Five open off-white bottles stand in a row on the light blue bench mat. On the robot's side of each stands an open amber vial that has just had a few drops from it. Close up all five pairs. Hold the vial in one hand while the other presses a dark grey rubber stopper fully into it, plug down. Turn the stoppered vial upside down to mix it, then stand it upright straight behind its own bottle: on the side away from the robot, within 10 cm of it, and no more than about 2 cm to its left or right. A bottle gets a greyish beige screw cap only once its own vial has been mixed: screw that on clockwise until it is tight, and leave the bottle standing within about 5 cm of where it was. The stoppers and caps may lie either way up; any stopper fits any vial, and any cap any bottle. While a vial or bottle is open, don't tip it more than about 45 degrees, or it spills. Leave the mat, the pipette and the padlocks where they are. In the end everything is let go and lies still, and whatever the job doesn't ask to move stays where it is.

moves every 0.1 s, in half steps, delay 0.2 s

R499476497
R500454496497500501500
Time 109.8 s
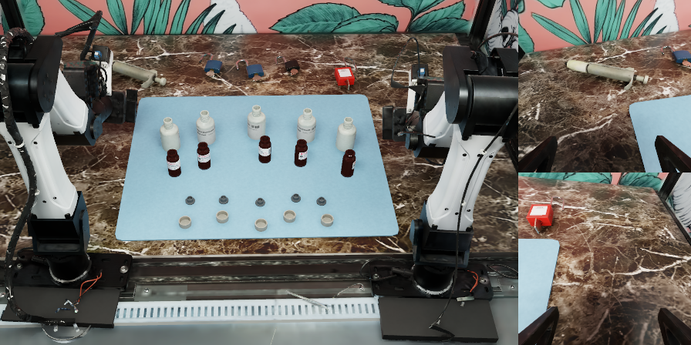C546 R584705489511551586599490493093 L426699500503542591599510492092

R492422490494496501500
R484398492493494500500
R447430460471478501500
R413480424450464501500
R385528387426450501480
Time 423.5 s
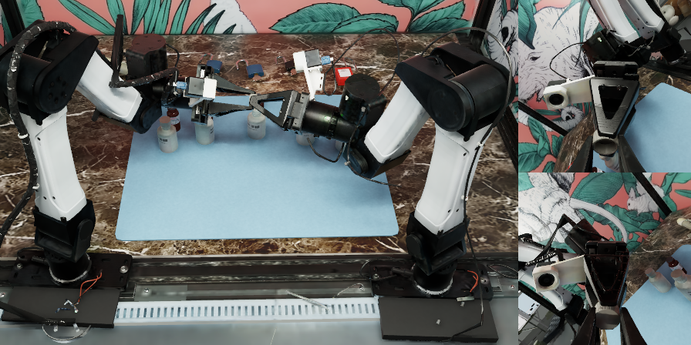C546 R500668456405490529513572568022 L500669457599501484488569429031

R498504499
R499506502
R522512507498502492490
R546518510499504483490
R541524521505508465490 L491514522487472501500
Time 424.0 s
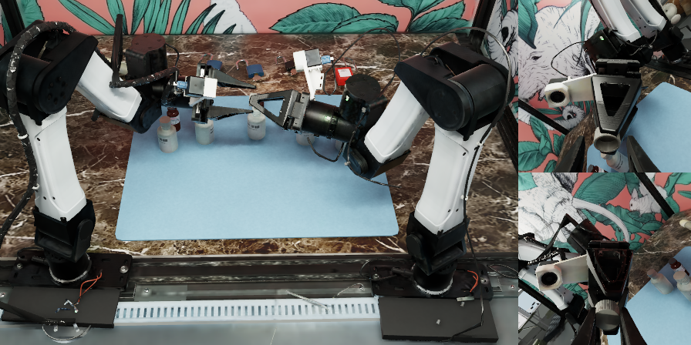C546 R500668456405489528512571569022 L500668457599500485489570429039

R522532521509510452490 L482524548476446501500
R501548524511508438490 L461546554456420503523
R495560535510508428490 L446558558442406501523
R496576540509508418490 L439564547436404497520
R499584539510506409490 L438562541436404493508
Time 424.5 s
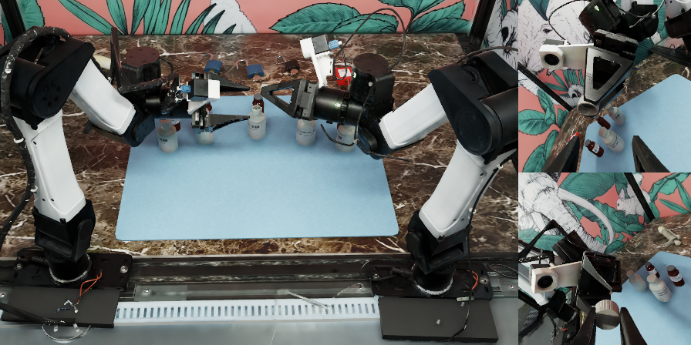C546 R505666462406504534529559575022 L497674460600504509505558419055

R504588535512496399490 L449556532445418489505
R508590536512486392490 L459546524454432487500
R514600530507470384490 L469524523468448487500
R519604522502458381490 L475512520480460487500
R526600507496446386490 L481498519490472489500
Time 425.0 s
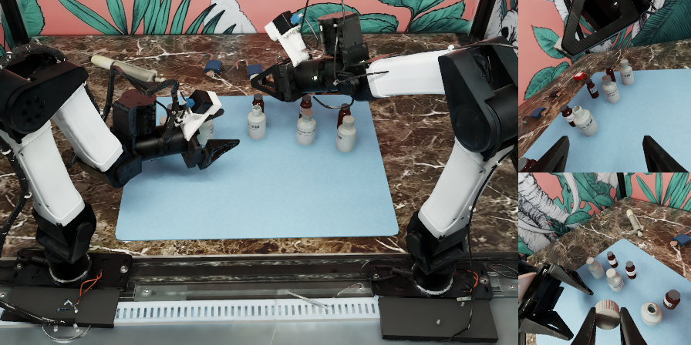C546 R501671475418543538552526582022 L489689461585519550544526414069

R531592496490438392490 L487492513498482492500
R537582483484432402490 L491488511503490492500
R539572475479430411490 L494488506504494493500
R542562467474432417490 L498486503504498493500
R544556464473436424490 L498488503504498493500
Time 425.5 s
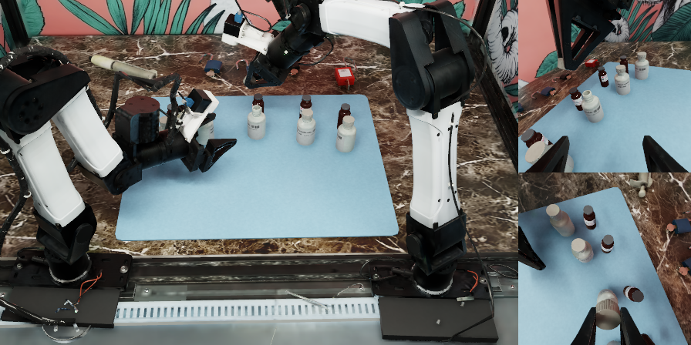C546 R499682488447582521530494595022 L486691463577522560557519420069

R537552464475444435490 L499490502
R533550466478450446490 L499496502
R534550458479464458490
R534548453479478470490 L500504500
R535534449481488478490
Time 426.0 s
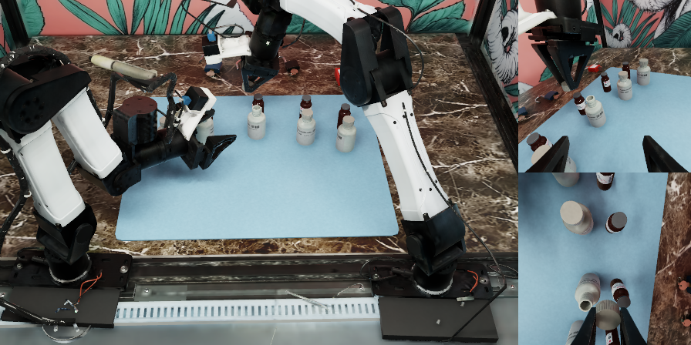C546 R498690493473596506495492600022 L486689464577517561558519421069

R529524454483492482490
R524518458484494485490
R520510461487496487490
R519510462486496489490
R519510462486498489490
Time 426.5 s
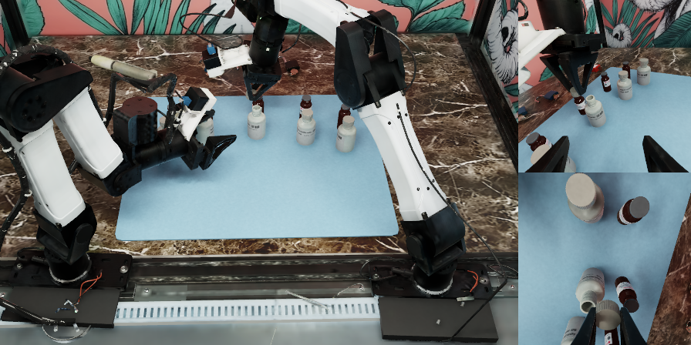C546 R500694492479598502488495599022 L486689464577517561558519421069

R516506467488498490490
R514502471489498491490
R511500479493500493490
R507498488
R505498496
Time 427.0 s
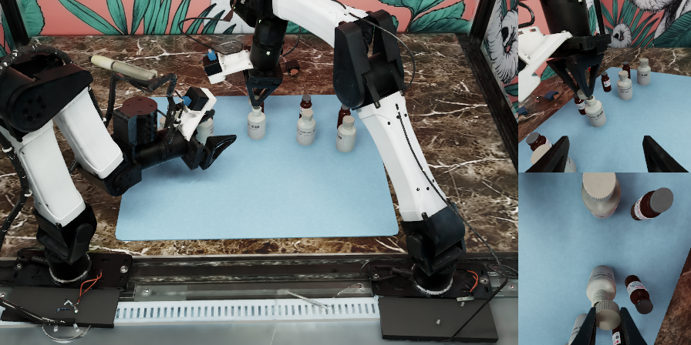C546 R502695488483599498486500599022 L486689464577517561558519421069

hold
hold
R499498502
R499498502
R501498503
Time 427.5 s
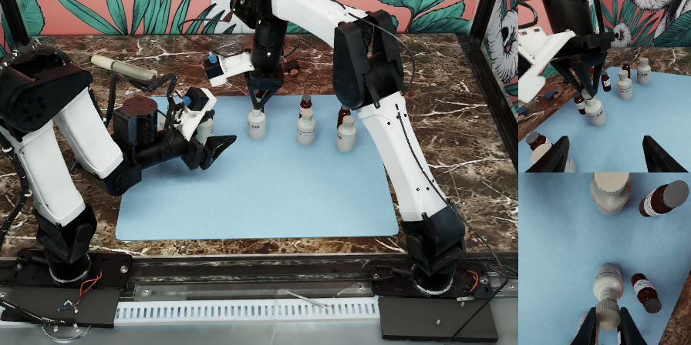C546 R502696487485599496486502599022 L486690464577518561558519421069

R498496503
R498496503
R498496503
R498496503
R500502504
R500508504
R500512504
R501512503
R500506504
R500504504
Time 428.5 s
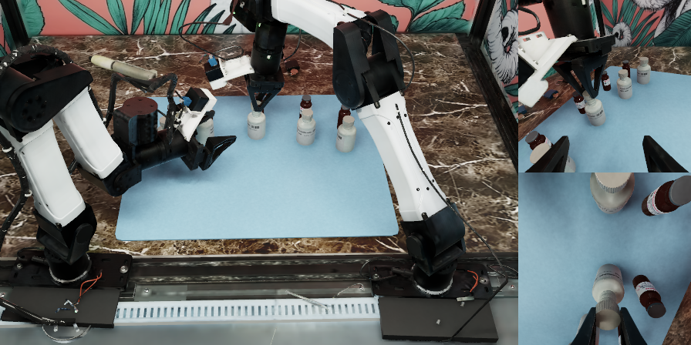C546 R503698487485599495486503599022 L486690464577518561558519421069

R502510501500500500490
R504516500498500499490
R502508501
R501500503501500503490
hold
